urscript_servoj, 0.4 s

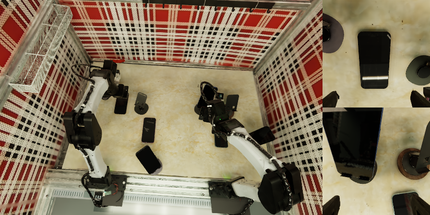R joints 22 84 54 -23 20 22, 368 -214 123, 65 -10 -75, -12 -99 3, 92. L joints -1 117 102 -65 0 -1, 438 303 113, 18 -1 -98, 0 -100 1, 93. Camera 5 40 915, 42 2 -91, 6 -100 1
servoj([0.3915, 1.4725, 0.9388, -0.4026, 0.3528, 0.3871]) # right
rq_move(4) # right
servoj([-0.0095, 2.0374, 1.7812, -1.1300, -0.0026, -0.0115]) # left
rq_move(1) # left

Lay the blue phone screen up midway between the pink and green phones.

servoj([0.5214, 1.5984, 1.1169, -0.3279, 0.6398, 0.5588]) # right
rq_move(0) # right
